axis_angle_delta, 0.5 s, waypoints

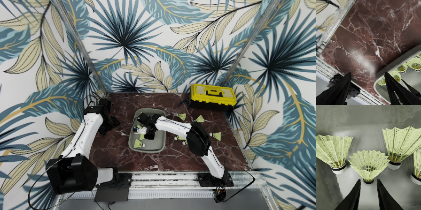R 266 113 39, 3 20 -98, 100 -10 1, 36. L 261 344 159, 12 11 -99, 70 -72 0, 74. Camera -43 58 798, 62 -2 -78, -1 -100 2

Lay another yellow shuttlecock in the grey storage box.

right position: -0.1 -0.8 3.3; rotation: -0.39 0.42 -0.82 2.5; gripper: 3.7
left position: 0.0 0.0 0.0; rotation: -0.14 0.85 0.50 0.1; gripper: 7.4
